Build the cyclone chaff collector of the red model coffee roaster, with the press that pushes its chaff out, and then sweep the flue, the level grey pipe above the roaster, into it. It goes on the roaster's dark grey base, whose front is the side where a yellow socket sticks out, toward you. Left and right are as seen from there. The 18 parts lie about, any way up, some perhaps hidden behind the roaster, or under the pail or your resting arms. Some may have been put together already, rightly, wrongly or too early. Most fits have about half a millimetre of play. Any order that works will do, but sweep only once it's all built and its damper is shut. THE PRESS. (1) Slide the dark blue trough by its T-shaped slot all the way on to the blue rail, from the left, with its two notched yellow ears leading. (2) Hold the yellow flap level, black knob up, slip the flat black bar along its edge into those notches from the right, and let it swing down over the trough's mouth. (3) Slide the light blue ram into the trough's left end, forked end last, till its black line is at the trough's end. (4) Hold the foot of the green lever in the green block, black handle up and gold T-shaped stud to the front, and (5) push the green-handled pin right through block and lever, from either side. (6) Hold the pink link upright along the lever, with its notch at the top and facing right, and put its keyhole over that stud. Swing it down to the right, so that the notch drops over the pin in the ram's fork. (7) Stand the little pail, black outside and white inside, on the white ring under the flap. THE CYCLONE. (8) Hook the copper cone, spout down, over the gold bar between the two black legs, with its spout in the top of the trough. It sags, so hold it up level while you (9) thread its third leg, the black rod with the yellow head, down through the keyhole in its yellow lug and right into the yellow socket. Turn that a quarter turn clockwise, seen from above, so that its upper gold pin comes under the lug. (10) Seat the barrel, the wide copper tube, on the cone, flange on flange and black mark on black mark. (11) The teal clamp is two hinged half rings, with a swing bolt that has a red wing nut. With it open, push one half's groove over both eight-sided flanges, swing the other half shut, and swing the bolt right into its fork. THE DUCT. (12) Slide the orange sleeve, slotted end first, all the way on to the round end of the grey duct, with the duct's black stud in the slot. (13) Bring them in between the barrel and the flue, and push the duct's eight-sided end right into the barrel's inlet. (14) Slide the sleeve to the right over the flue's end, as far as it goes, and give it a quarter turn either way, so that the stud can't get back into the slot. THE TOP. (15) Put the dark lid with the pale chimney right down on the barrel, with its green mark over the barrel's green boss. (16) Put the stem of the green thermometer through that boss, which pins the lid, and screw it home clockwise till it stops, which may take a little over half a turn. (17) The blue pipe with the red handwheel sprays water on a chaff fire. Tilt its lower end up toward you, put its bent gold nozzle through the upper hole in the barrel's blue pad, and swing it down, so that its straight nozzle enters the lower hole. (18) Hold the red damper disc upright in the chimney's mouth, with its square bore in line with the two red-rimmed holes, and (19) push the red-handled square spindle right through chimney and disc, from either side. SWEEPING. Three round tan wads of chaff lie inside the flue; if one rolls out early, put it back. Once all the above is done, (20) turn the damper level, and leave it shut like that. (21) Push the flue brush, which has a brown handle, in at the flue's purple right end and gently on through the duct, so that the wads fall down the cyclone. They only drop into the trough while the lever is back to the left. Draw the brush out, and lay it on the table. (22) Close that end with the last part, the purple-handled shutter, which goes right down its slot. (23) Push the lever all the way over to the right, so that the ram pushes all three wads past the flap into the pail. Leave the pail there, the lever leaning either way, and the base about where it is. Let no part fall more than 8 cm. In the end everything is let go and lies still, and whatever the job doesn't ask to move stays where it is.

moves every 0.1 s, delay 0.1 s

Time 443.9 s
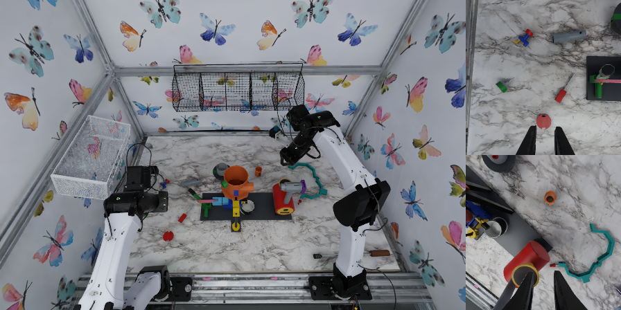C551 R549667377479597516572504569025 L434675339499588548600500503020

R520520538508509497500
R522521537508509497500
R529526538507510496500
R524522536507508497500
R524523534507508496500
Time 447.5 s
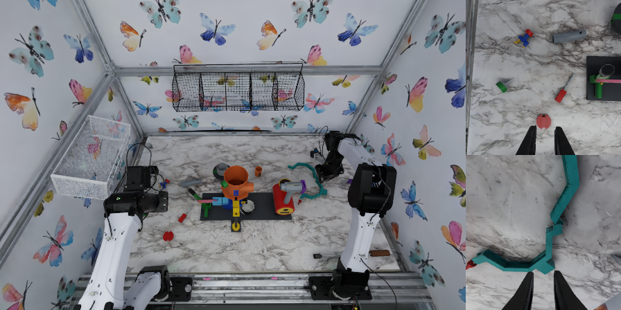C551 R599708381500600494593502536025 L434675339499588548600500503020

R503501512505500499500
R502499509504500499500
R500499505
R500498502
hold
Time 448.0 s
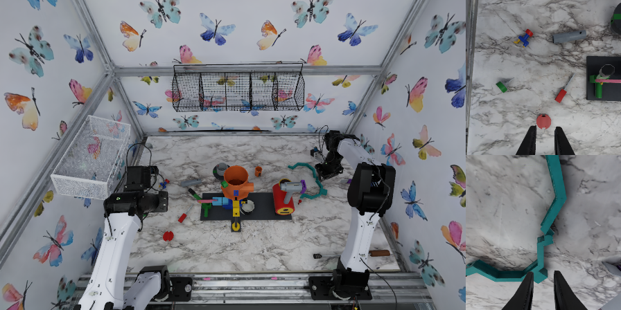C551 R600709384502600499593499536025 L434675339499588548600500503020

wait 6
R499501502501500501500
R498503504502501501500
R498506506503501501500
R497508507504501501500
R497510507503500502500
R496512503
R496512502
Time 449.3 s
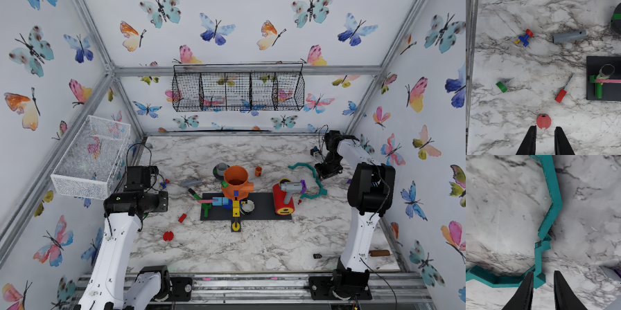C551 R600710386502600502593497536025 L434675339499588548600500503020

R496515499
R496515498
R496515498499501502500
R496515498
R496516498
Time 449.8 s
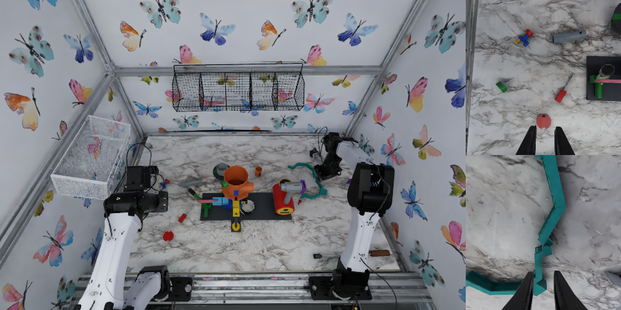C551 R600713386502600502593497536025 L434675339499588548600500503020

R496515497
R496515498498500502500
R496514499
R496516498
R496513498
